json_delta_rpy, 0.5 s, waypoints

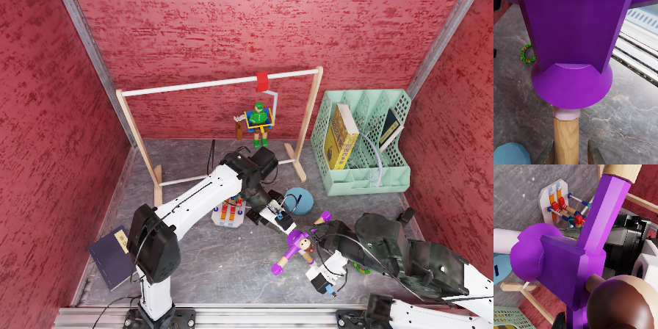R 156 -98 301, 58 61 -54, 5 64 77, 14. L 203 -35 226, -36 -60 -72, -64 72 -28, 26. Camera -119 73 890, 63 -1 -77, 0 -100 2

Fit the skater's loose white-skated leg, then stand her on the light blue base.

{"right": {"position": {"x": 9.3, "y": -3.8, "z": 8.6}, "rotation": {"roll": 0.7, "pitch": 2.0, "yaw": -2.6}, "grip": 0.00}, "left": {"position": {"x": 45.3, "y": 51.4, "z": 38.1}, "rotation": {"roll": 1.2, "pitch": -7.5, "yaw": 2.6}}}
